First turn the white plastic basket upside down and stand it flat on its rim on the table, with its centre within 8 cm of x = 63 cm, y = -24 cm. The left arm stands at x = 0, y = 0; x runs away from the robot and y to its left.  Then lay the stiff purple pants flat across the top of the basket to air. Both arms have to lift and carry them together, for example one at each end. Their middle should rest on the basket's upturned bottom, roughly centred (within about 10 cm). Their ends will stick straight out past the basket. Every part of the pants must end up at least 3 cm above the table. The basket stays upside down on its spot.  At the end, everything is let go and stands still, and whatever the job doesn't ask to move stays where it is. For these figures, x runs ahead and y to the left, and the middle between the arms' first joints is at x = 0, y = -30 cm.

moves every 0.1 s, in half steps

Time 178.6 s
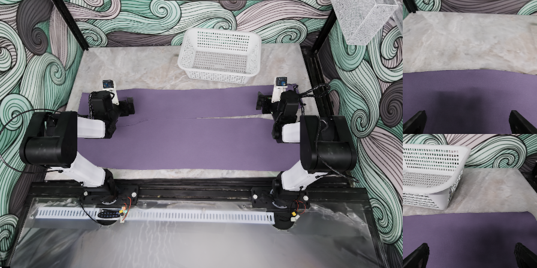C563 R564691397497535594600499504093 L411699398496553585600498506093

R490494503497496494500 L490494483499494494500
R477490506494490485500 L478486465499490486500
R466482513490486477500 L466478444498484478493
R458464518493480473500 L457468435499478472493
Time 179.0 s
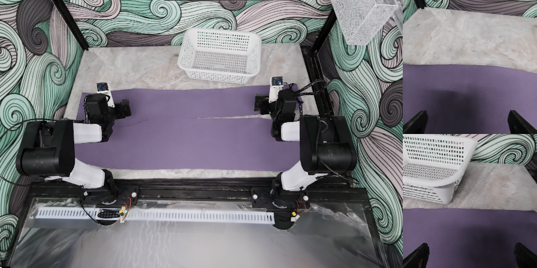C563 R561692398494540591599494509093 L407697393493553585599492512089

R456458519491480469492 L459468429497478468491
R458464516487480466492 L462478424496480465495
R463476510487482468495 L470492426491484467500
R463480508485482466500 L474498425489484467494
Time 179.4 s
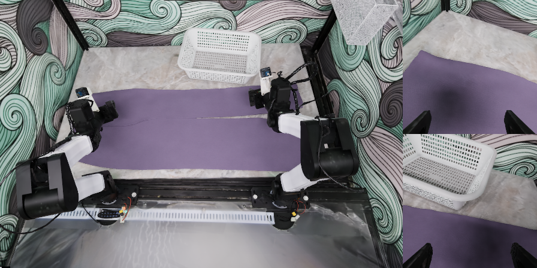C563 R554687401490545588596481521086 L398689383489551585594479525081

R463480506484482464500 L476498423488484465494
R463474508487482466500 L478498425488486465500
R461470510487482466493 L476498423488486465495
R461476508486482464493 L478498421488486463495
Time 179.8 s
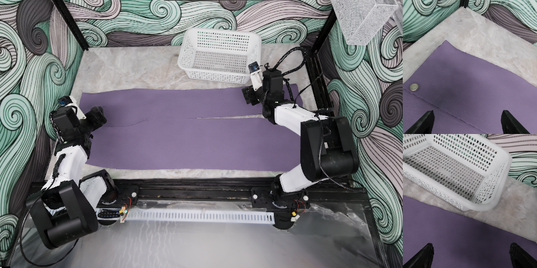C563 R547683403488553584589469532081 L391687372486554583587466537074

R463480508485482466500 L481490430490488463500
R463488510483482466500 L483476432494488463494
R465500508480482464500 L483468434498490464494
R465504508480482464500 L486470438500492466500
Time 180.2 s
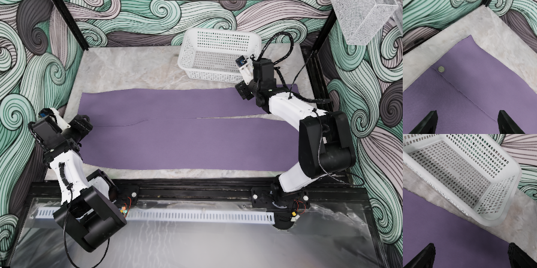C563 R540680405488559580580458543079 L382684360483559579574454550068

R459504510480478462493 L491470437500494466500
R454504513478476457493 L492468439500494466500
R467504509483482466500 L503470456501500474500
R463508510482480464500 L508474465503504476493
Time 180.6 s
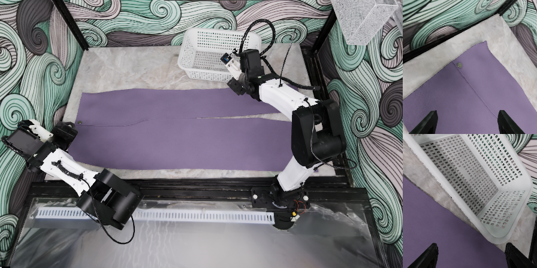C563 R532679408490567573567450555073 L376680350483561577561445557066

R463514510480478460500 L509478469502504478493
R450514521479474454494 L503478470504502480495
R443516522477472451494 L504474478503504486500
R448520517475472451494 L515478494505508492500
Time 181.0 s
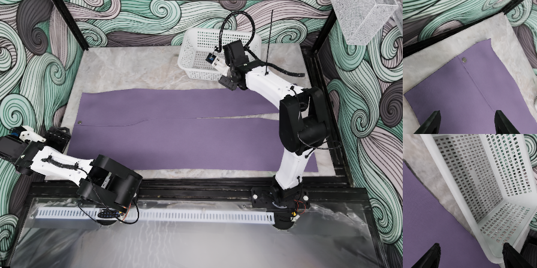C563 R523680413494574567549444567067 L374679345486564576554441560060

R458520514477474453500 L518482500506508497500
R476518503480480462500 L516484504506508499500
R482518498482484464500 L512484505506506499500
R486514497483486468500 L510484505506506499500
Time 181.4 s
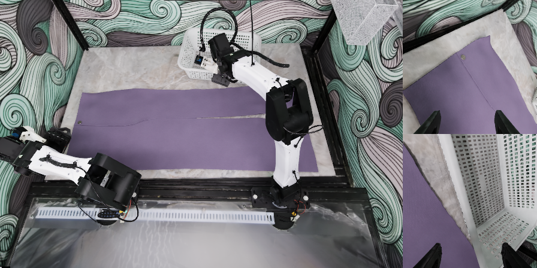C563 R517682416500580560532443576065 L376679345488564576553440559060

R484512500487486472500 L508484505506506499500
R488512497488490479500 L506484503504504500500
R492512497488492481500 L504486502
R492510499490492481500 L502492502
